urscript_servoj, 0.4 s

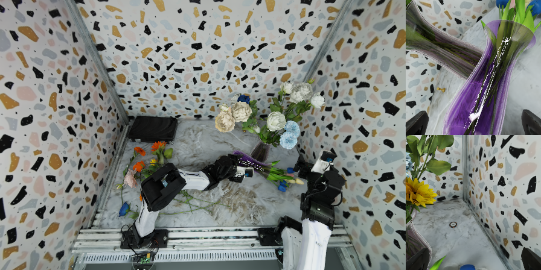R joints -29 26 32 -16 -5 -3, 230 -418 280, 90 -40 -16, -40 -91 4, 93. L joints -57 114 63 30 2 51, 302 -160 123, 49 -80 -35, -69 -11 -71, 92. Camera -130 61 881, 64 -2 -76, -2 -100 1
servoj([-0.5030, 0.4529, 0.5585, -0.2747, -0.0828, -0.0568]) # right
rq_move(0) # right
servoj([-1.0015, 1.9908, 1.1062, 0.5251, 0.0349, 0.8824]) # left
rq_move(1) # left

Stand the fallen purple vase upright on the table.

servoj([-0.5331, 0.4852, 0.5814, -0.3555, -0.0572, -0.0213]) # right
servoj([-1.0523, 1.9583, 1.1428, 0.4096, -0.0975, 1.0198]) # left
rq_move(0) # left
